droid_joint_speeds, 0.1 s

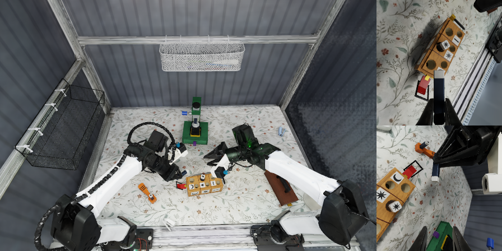R joints 29 78 55 -23 -43 -99, 248 -32 198, 10 84 -53, 49 42 76, 32. L joints -29 76 61 -55 31 12, 201 94 161, -2 -59 -81, -72 -55 42, 13. Camera -122 54 880, 63 -1 -77, -2 -100 -1

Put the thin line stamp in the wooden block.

[-0.08, 0.22, -0.09, 0.46, -0.56, -0.10, 0.66, 0.01, -0.01, -0.03, 0.02, 0.05, 0.01, 1.00]
